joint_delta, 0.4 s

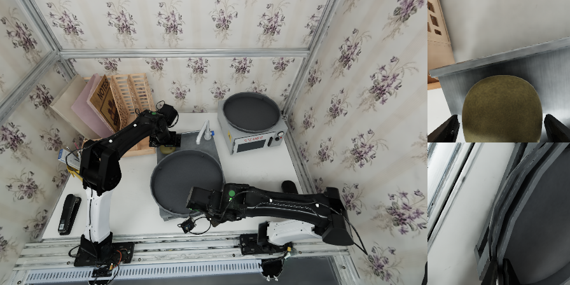R joints 73 67 55 -60 15 -50, 103 -83 144, 35 21 -91, 77 49 41, 5. L joints -29 125 110 -62 -6 -24, 428 92 102, 26 -1 -96, -5 -100 0, 87. Camera -151 -71 844, 62 -6 -78, -7 -100 2

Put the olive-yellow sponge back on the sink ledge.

R500500500500500500495 L497464558407498498501
